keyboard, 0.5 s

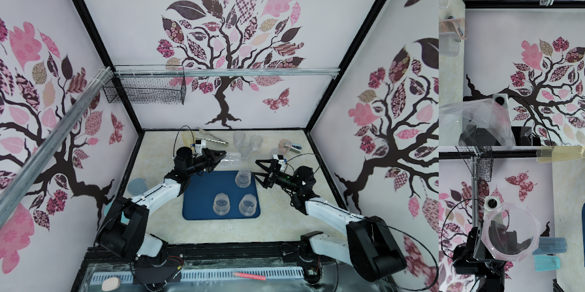R 167 649 421, -89 0 47, -1 100 -1, 90. L 21 613 470, 88 5 48, 5 -100 1, 9. Camera 878, 1 76 65, 100 -1 0

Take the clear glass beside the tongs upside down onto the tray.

R> a46 f1 w27 e1 L> x9
